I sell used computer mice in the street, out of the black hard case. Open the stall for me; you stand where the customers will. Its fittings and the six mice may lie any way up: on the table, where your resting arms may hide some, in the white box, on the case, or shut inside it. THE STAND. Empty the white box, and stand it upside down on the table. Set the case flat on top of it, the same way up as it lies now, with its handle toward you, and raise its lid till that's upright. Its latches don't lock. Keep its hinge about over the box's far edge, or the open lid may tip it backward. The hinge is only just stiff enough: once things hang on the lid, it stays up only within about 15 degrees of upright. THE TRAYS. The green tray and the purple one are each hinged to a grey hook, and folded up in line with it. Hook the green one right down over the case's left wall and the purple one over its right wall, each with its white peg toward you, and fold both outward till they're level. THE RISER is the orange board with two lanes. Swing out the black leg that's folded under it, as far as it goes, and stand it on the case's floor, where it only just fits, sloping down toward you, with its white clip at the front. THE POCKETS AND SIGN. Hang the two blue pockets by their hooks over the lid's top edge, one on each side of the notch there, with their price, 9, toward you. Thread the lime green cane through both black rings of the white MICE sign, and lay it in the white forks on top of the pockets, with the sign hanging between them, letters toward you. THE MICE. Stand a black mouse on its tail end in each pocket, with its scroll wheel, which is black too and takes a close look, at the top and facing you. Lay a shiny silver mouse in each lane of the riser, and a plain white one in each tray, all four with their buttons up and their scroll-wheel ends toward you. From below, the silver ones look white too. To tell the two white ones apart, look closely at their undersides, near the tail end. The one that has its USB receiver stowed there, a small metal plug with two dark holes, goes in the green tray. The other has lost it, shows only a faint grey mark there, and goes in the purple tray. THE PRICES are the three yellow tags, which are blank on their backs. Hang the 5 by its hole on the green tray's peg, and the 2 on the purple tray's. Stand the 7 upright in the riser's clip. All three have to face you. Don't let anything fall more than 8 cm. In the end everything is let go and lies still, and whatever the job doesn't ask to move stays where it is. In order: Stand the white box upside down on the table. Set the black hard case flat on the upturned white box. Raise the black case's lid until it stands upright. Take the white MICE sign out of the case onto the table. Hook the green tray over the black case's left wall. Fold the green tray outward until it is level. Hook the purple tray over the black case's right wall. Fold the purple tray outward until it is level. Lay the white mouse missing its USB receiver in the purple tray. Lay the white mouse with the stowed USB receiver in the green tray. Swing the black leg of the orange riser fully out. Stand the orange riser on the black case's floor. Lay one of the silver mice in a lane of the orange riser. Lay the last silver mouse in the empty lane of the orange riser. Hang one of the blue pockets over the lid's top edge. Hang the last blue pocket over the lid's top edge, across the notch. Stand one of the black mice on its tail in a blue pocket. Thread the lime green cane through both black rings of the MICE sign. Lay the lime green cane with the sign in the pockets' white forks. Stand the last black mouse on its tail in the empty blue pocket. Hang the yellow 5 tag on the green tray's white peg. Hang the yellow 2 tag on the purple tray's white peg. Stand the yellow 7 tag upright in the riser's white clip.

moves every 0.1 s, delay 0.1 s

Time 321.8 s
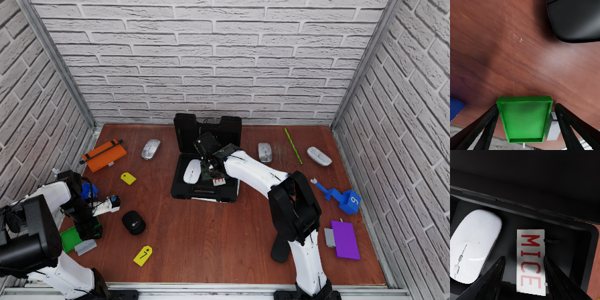C551 R495699384490588547599502517058 L388719337500600499556499417089

R505508499 L499504504
R505507497 L499503503
R505507496497500500500 L499502502
R505507496497500499500
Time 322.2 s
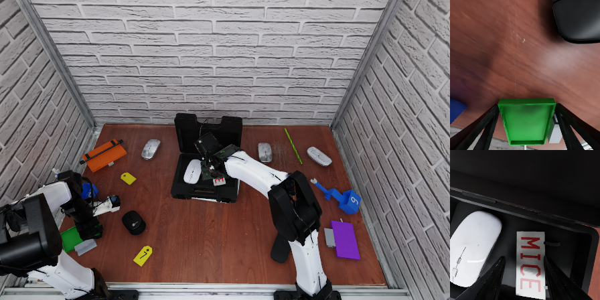C551 R496699385490587548598502518058 L388720338500600500556500417089

R505507496497500499500
R506507496497500499500
R505507496497500499500
R505507496497500499500
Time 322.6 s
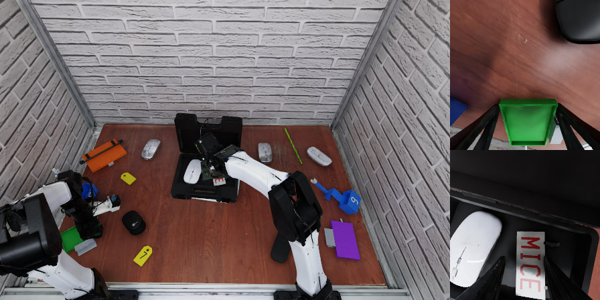C551 R496699385489587548598502518058 L388720338500600501556501417089

R505507496497501498500
R506507496497501498500
R505507496496501498479 L500500499500500500478
R505507496496501499479 L500500499500500499478
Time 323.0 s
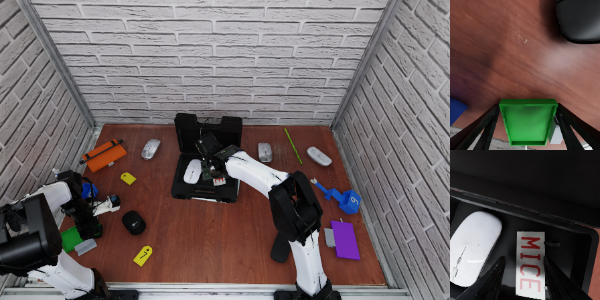C551 R496699385489587548598502518054 L388720338500600501556501417085

R503506495496500499489 L500500499500500499487
R498506493496499500500 L501500500500500500491
R498506493496499500500 L501500500500500500491
R498506493496499500500 L501500500500500500491
R497501493497499500500 L500492499
R497496494497499500500 L500485499
R498483494497499500500 L501470499
